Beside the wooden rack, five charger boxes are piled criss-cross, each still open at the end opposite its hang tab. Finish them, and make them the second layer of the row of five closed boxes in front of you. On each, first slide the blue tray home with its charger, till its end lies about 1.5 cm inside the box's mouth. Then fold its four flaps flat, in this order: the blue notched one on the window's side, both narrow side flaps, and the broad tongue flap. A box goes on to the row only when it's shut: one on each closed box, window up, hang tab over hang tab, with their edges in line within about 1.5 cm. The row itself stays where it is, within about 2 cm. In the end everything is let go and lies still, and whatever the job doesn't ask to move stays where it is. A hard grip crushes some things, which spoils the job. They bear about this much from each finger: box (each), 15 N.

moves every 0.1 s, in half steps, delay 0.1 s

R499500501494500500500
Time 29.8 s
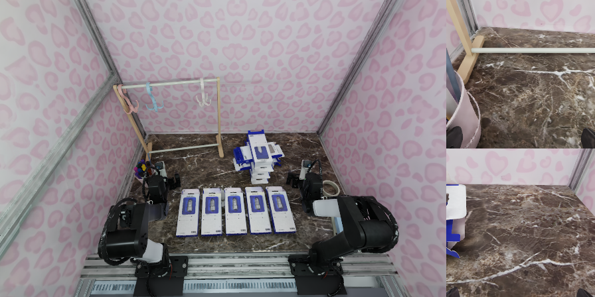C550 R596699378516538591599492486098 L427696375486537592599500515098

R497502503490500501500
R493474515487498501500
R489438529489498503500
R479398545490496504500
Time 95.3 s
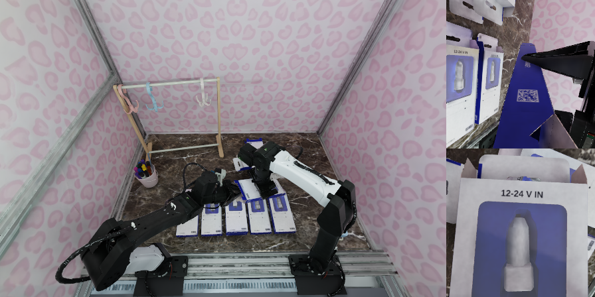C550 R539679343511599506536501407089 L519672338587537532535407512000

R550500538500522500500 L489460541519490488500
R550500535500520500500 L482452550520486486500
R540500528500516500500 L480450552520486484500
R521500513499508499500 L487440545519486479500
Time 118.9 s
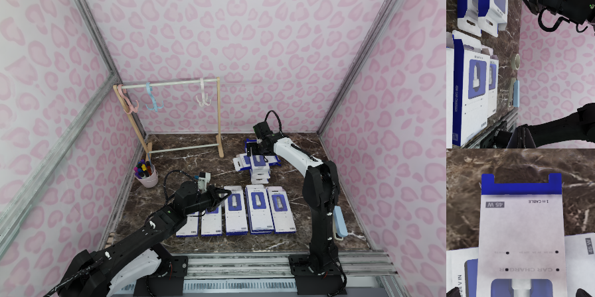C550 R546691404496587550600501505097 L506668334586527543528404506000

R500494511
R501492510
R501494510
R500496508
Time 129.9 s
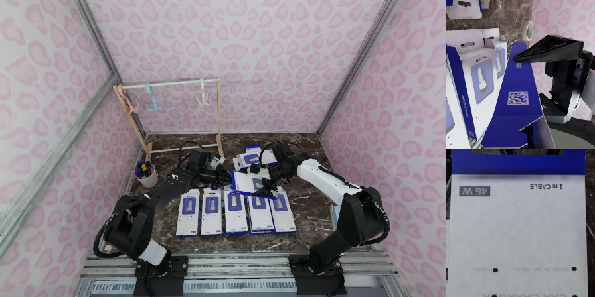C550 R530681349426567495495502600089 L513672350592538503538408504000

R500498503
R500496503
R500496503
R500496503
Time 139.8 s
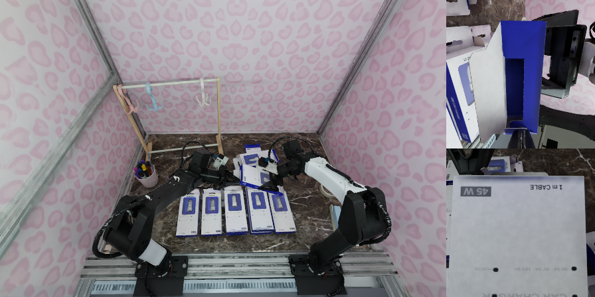C550 R538681356425566504507501600089 L516670348594535502535406500000

R479498484500492500500 L506508486497504506500
R488498490 L504506493
R499498499500500500500 L500496508504498499500
R510496507500504500500 L492488524507494496500
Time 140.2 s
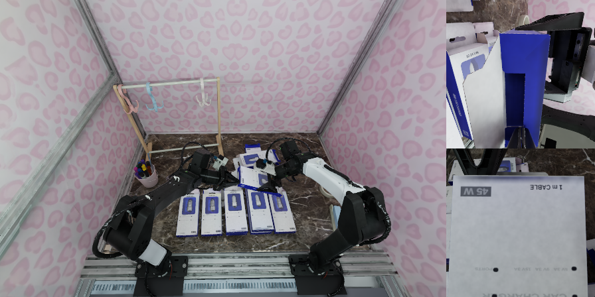C550 R537681354425567502505502600089 L515671347593536501536407502000

R518498513500506500500 L486480538510490493500
R525498518500508500500 L480474549512486492500
R522498515500508500500 L483476543509488492500
R514496509 L489480532507490493500
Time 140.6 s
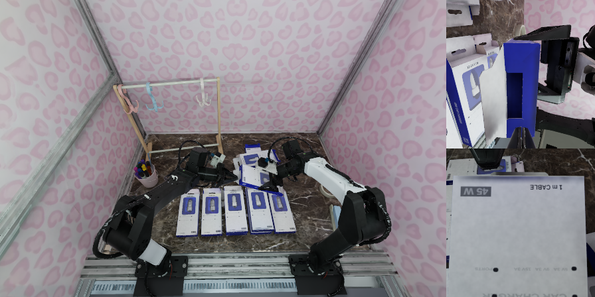C550 R539681356425566505508502600089 L513669352594534507534406500000

R506496503 L497486520504494496500
R501498501 L500492511
L501496507
L500496506
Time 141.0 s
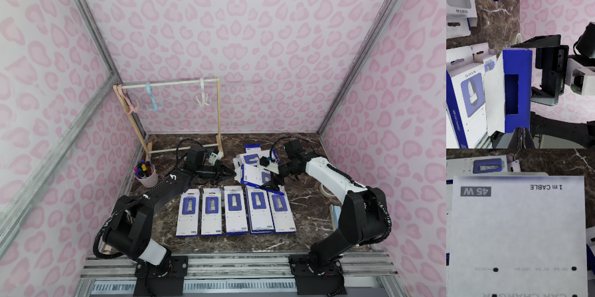C550 R540681357426566506510502600089 L512667355594532510532405500000

L500498506
L500498506
L500498506
L500498506
L498498504
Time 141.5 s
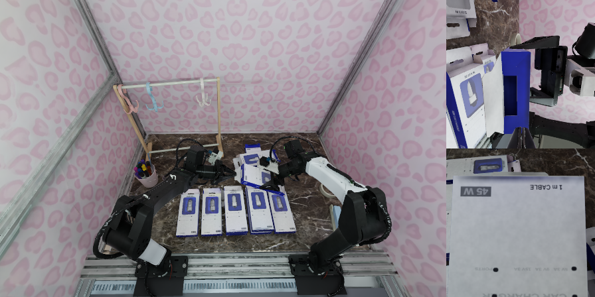C550 R540681357426566506510502600089 L512667355594531510531405500000

R500496503 L500498503
R500496503
R500496503
hold
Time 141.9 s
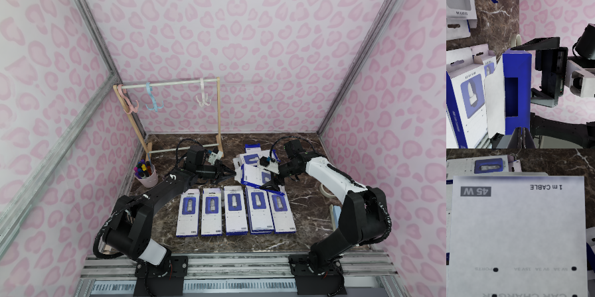C550 R541681357426567506509502600089 L512667355594531511532405500000

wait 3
R492502497500498500500 L490514498500502506500
R483502491500496500500 L476530495498502513500
R475502485500492500500 L461554482495506521500
R469502479500490500500 L451572469491510528500
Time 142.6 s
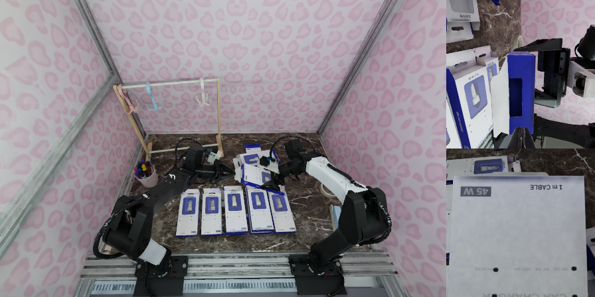C550 R540681357425566506509502600089 L510668356594533511534406499000

R458502471501484499500 L456576451485514528500
R450502465501482499500 L463572438481518526500
R453502465500482500500 L485552443483516519500
R460502469500484500500 L500532453484512512500
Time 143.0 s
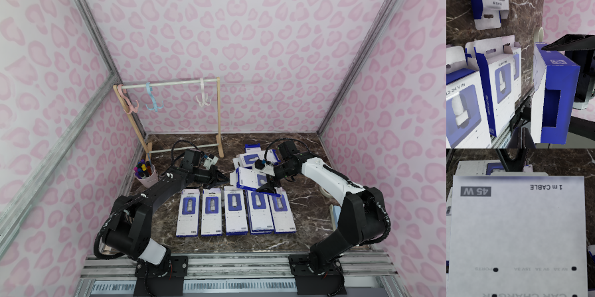C550 R534681352425566499501502600089 L504677351589544506544410502000

R486502491500496500500 L516502482493504498500
R506502506500504500500 L530480505502500490500
R519502517501508499500 L536462521506494483500
R526502522501512499500 L539450527508492479500
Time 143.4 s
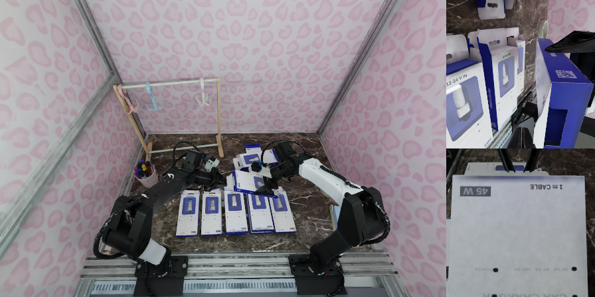C550 R532681350425566497498502600089 L506677350589545504545411503000

R521502519501510499500 L539450521505494479500
R515502513501508499500 L536456512502496479500
R504502504501502499500 L531470501499500487500
R496502498 L527484488497504491500
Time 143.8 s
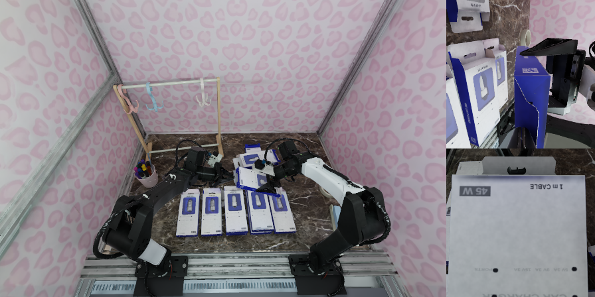C550 R535681353425566500502502600089 L510671353593537508537407502000

R490502493501496499500 L519500479494506497500
R485502490 L513510479493508501500
R486502491 L505514482494506503500
R487502493 L502516484496506504500
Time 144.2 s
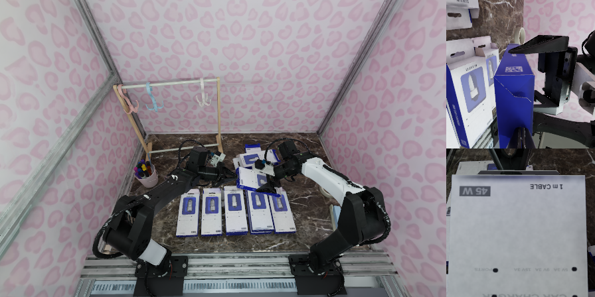C550 R535681353425566500502502600089 L514669352594534507534406501000

R492502494 L500514486496506504500
R493502496 L500514486496506504500
R493502496 L500514486494504503500
R494502497 L502514487494504503500
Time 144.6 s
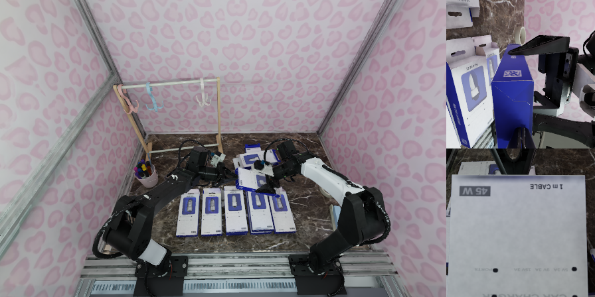C550 R534681352425566499501502600089 L514669352594535507535406501000

R494502497 L502512487496504501500
R496500498 L502512487496504501500
R496500498 L503510489
R497496500 L503508489
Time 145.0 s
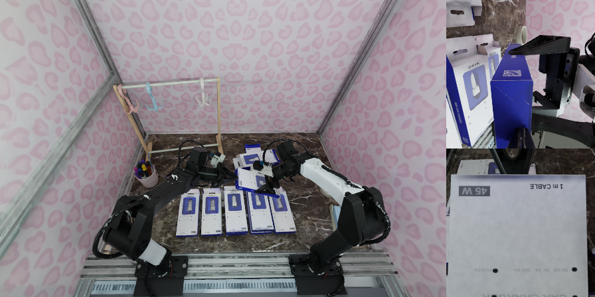C550 R534681352426567499501502600089 L513669352593535506535406502000

R499496499 L505508490
R499494499 L503508492
R500494500 L503506492
R499494501 L503504492
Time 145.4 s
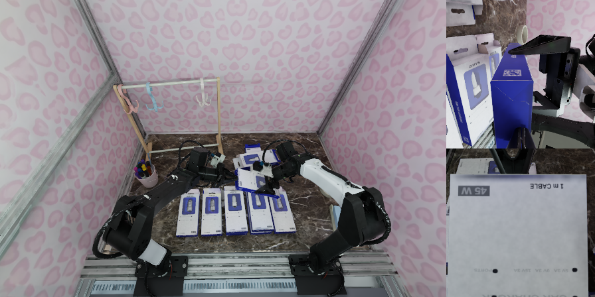C550 R534682352426568500501502600089 L513670351593536506536407502000

R499494501 L503504494
R499494501 L503504494
R499494501 L503504494
R493494498500496503500 L503508489497504503500
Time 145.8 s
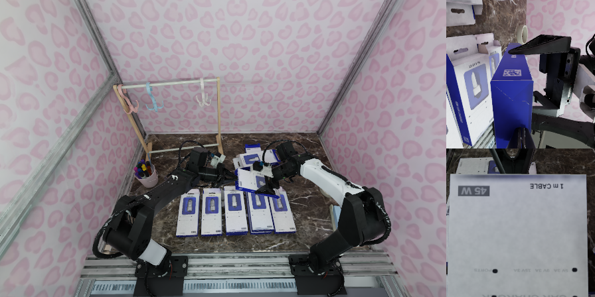C550 R534682352426568500501502600089 L513670351593535506535407502000

R489494494500494503500 L503512483498506504500
R490494495500494503500 L503510486498506504500
R492492500 L502508490
R490492501 L502506493
R490490504 L500506494
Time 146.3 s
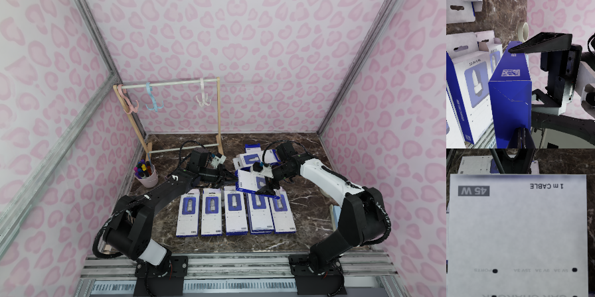C550 R534682351427568498500502600089 L514670350593536504536407501000

R490490504 L502506496
R490490504 L500504497
R490490504 L500504497
R490490504 L500504497
R490490507 L501504499
R490490507 L501504499
R490490507 L501504499
R490490507 L501504499
R490490507 L493502498499498501500
R490490507 L487500498499496501500
R490492507501500504500 L460496499504488502500
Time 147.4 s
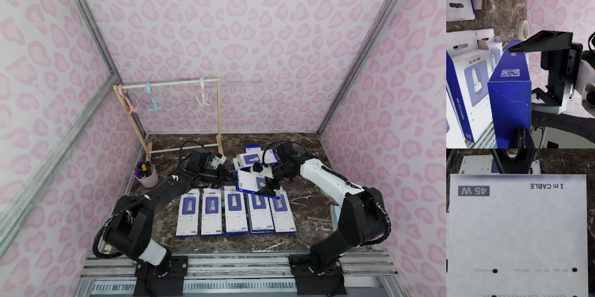C550 R534682350427568498500502600089 L514671350593536503536407500000

R491492508 L435490504510480502500
R490504501502500496500 L409492517532474516500
R497522491499500484500 L394490537554470528500
R498560458495494457500 L386512542581480556500
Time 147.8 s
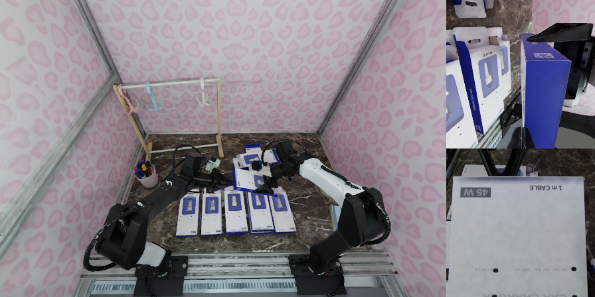C550 R531679351424565499498499600089 L508673347593537507537407501000

R498588433496488438500 L380538539594490582500
R504602417499484424500 L375554528596508604500
R515606411502482418500 L365560518593518619500
R533594433503490428500 L360548506583528620500
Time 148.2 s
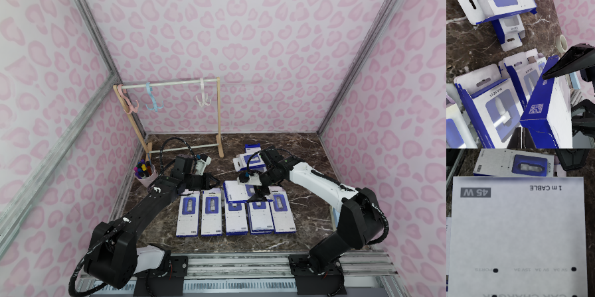C550 R522684340437577491483497598089 L493677349576558528564433463000

R545582452503496439500 L358532502572534617500
R553568477500504453500 L383516501553526593500
R557560490497506462500 L406502506538516569500
R555554492494508467500 L435488512526504542500
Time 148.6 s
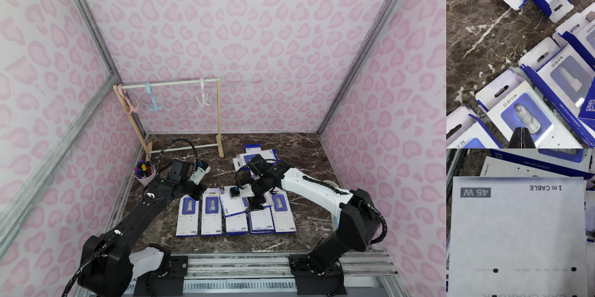C550 R519689333450586491475495597089 L480684347553577537575479437000

R554552490492506469500 L454480516518496522500
R551552490494506470500 L466476519514492512500
R551552490492506471500 L468474519511490509500
R550550491492506471500 L470474520511488506500
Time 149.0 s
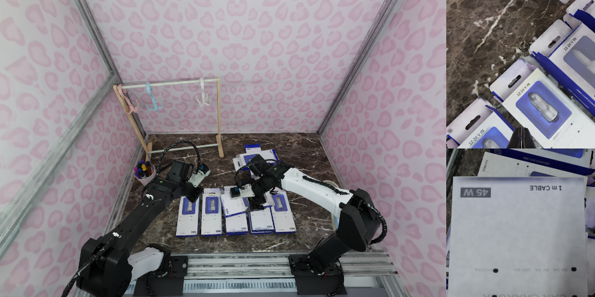C550 R520689333452587492476496597089 L476685346545581538572494430000

R545544493494506473500 L470474520511488506500
R533530497498504480500 L471472522511486506500
R520514501500502489500 L478474518510490505500
R511504503 L487480512508494503500
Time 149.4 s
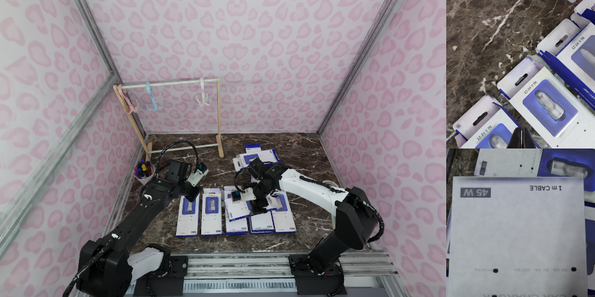C550 R525695332461591489477502597089 L473684347542581541574497432000

R504500504 L491492505
hold
hold
hold
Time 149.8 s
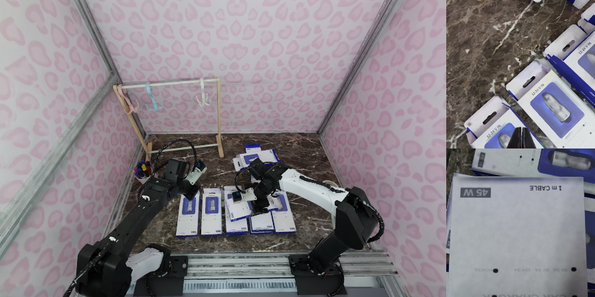C550 R526696332463592489477502597089 L472682349540580545575500434000

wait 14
R496502501501500504500
R493506504503500506500
R494516503501500507500
R499528499501500507500
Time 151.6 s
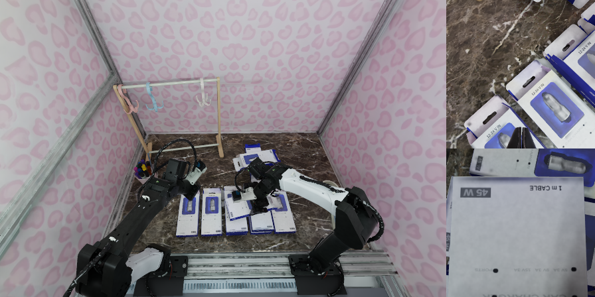C550 R525695333461591490477501597089 L472682349540580545575499434000

R503532494
R504530493499500501500
R502520496
R502516496
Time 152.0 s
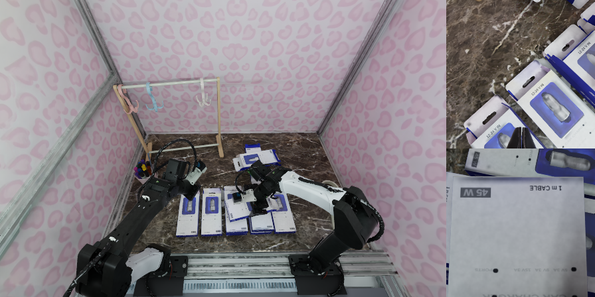C550 R525699333459591490477500597089 L472682349540580545575499434000

R504514493
R507512493
R506512492
R506510492
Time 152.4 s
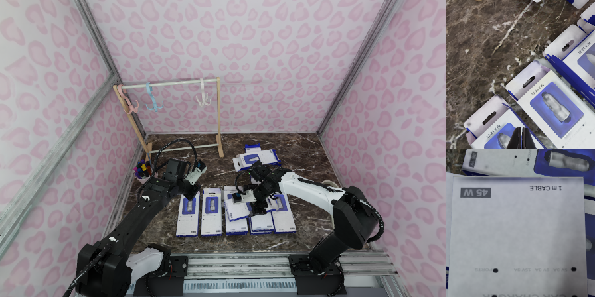C550 R525700333458590491477499597089 L472682349540580545575499434000

R506510492
R504508493
R503502497
hold
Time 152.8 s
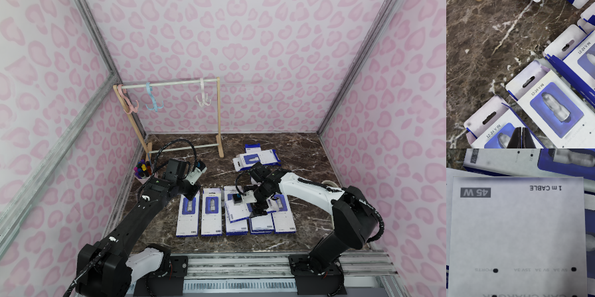C550 R526701332459591490477501597089 L472682349540580545575499434000

hold
R500500500499500499509 L500500500500500500540
R500500500499500499509 L500500500500500500540
R500500500499500499506 L500500500500500500540
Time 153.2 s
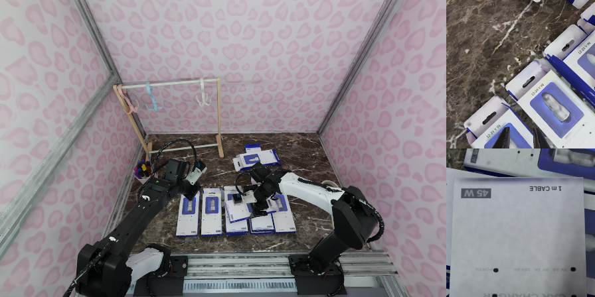C550 R526701332459591490477501597092 L472682349540580545575499434018

L500500500500500500540
R500496500500500500500 L500500500500500500540
R499490499 L500500500500500500530
R497478500507500504500 L500500500500500500515
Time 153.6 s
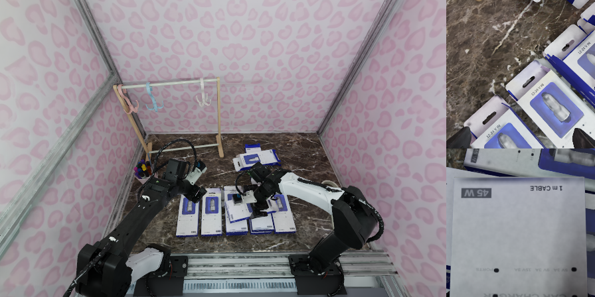C550 R526701332459591490477501597097 L472682349540580545575499434084

R494464500510500507500 L500500500500500500506
R493444501515498513500
R493428501521498516500
R494422522521498516500
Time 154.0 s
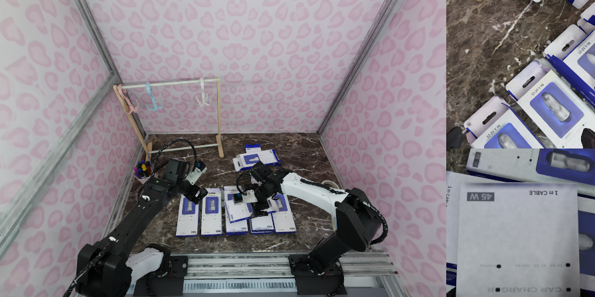C550 R526698332457590493478497597097 L472682349540580545575499434098

R495422541521496513500
R495434588517496509500 L513500502500504500500
R498446623515498505500 L525500504500508500500
R511474652510500499500 L559502504500518503500
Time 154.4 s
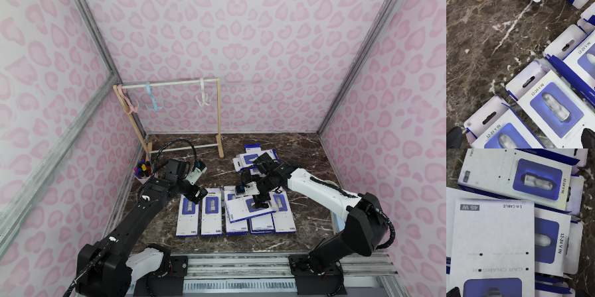C550 R525687341450587501478486597097 L472682349540580544575499434098

R523496658507498496500 L590500505500528503500
R540508655504496496500 L622496503503536506500
R550512651506496497500 L636492504507538504500
R563522642506496497500 L642496492507538504500
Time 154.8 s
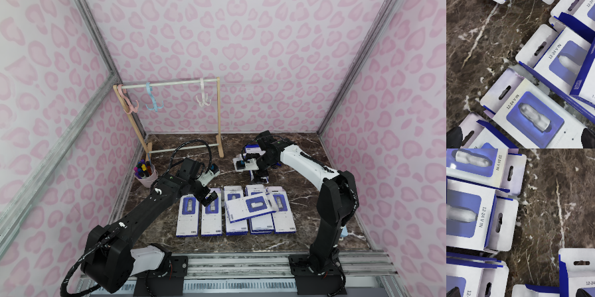C550 R529687370451587506481483597097 L487685346545583533562498421098

R573530635506496497500 L641502483507538504500
R576536615503496497500 L637506473507536504500
R575540600503496497500 L634508464507534504500
R558530564501496499500 L620510461508530503500
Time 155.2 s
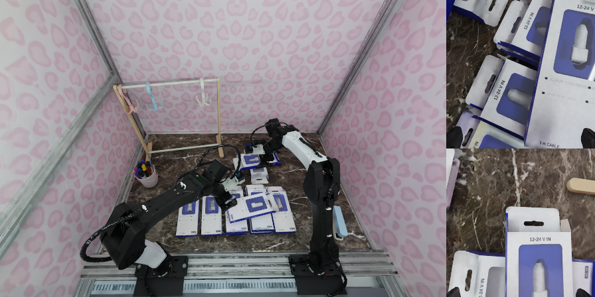C550 R541692394452587510483479596097 L509687340549584521540499409098

R537520539500496500500 L609510458508526503500
R515508513 L579508472507518502500
R501500504 L557502485506510500500
R494498497 L534496498506504500500
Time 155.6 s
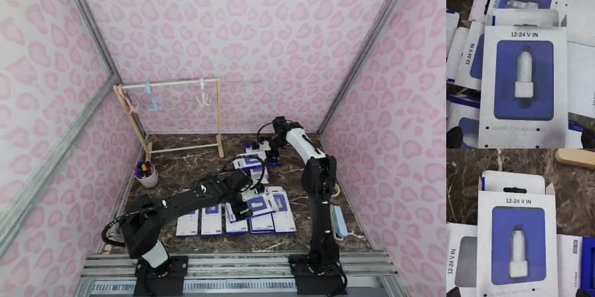C550 R549696402453587511483478596097 L525691331550585513524501403098

R493498498 L521494508
R494500500 L515492510
R494502500 L512494510
R496502498 L513496507
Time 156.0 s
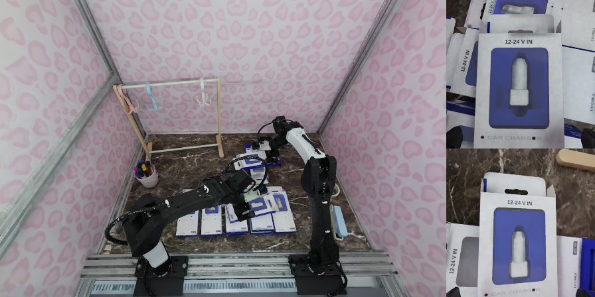C550 R549695402452587511483479596097 L526691331551585513523502403098

R497502497 L513496507
R497502500 L511496506
L507496504
L503498503
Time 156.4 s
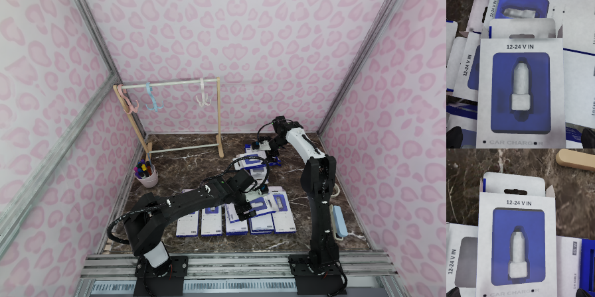C550 R549696402452587511482479596097 L528690332550585515523503403098

hold
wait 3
L500504500
L500510500499500501500
L500516500498502504500
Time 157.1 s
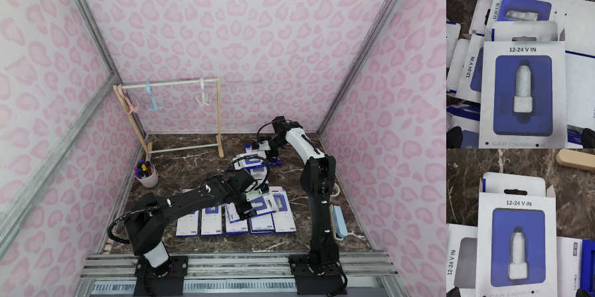C550 R548696402452587510482479596097 L528690332551585516524504403098

L497522500497502506500
L497520500497502506500
L497518500
L497518500497502506500
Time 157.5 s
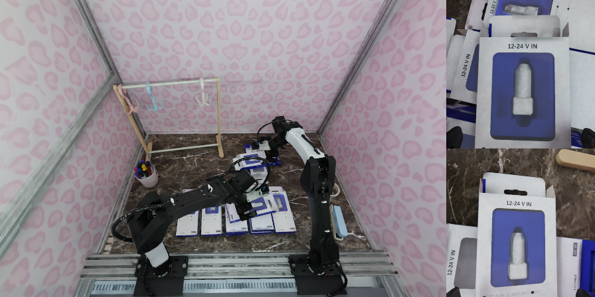C550 R548696402452587510482479596097 L528693332549586514524503403098

L496516498
L496520498497502506500
L496518498497502506500
L496518498497502506500
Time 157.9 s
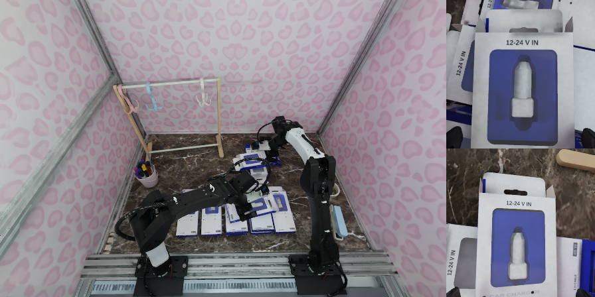C550 R548696402452587510482479596097 L528695332547587513524502403098

L496520498497502506500
L496518498497502506500
L496516498
L496518498497502506500
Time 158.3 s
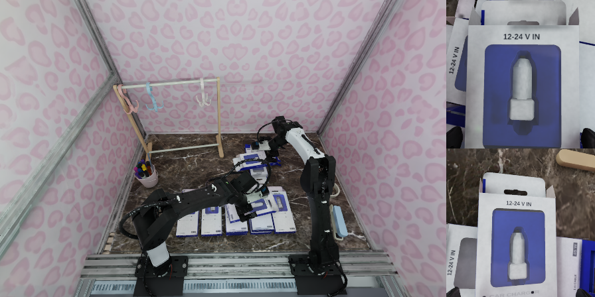C550 R548696402452587510482479596097 L528697332546588512524501403098

L494520497497502506500
L494518497497500506500
L494518497
L494518497496500504500
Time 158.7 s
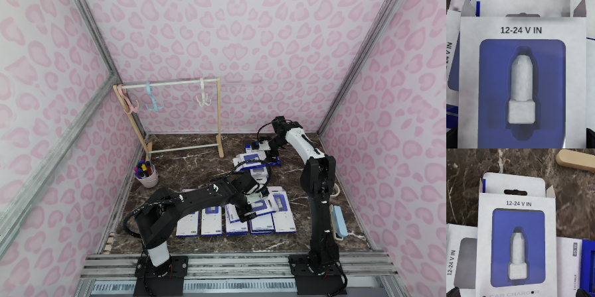C550 R548696402452587510482479596097 L528700332544589511524501403098

L494516497
L494514497
L494510497
L494506497
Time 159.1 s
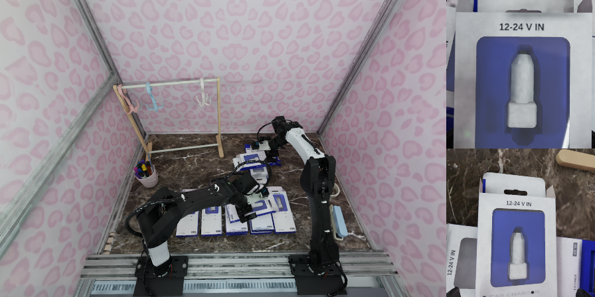C550 R548696402452587510482479596097 L528701332543590511524500403098

L494506497
L494506497
L496506496
L496506496
L497504494
L496504496
L496502496
L496502496
L496502496
L497502497
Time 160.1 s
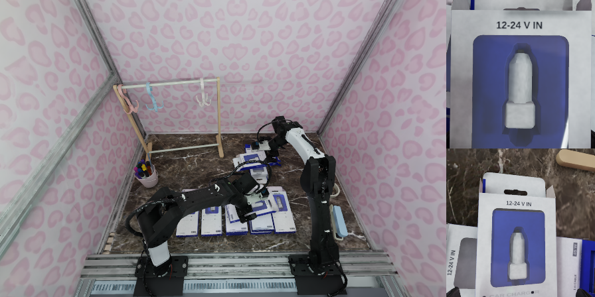C550 R548696402452587510482479596097 L528701332543590510523499403098

hold
hold
hold
L499500499501500501495
L499500499501500501495
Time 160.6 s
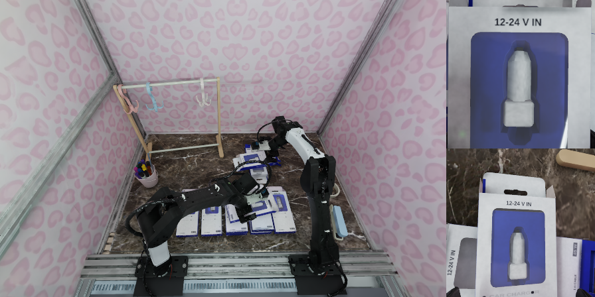C550 R548696402452587510482479596097 L528702332542590509523499403098

L499500501501500501494
L497500503500500500494
L497500503500500500495
hold
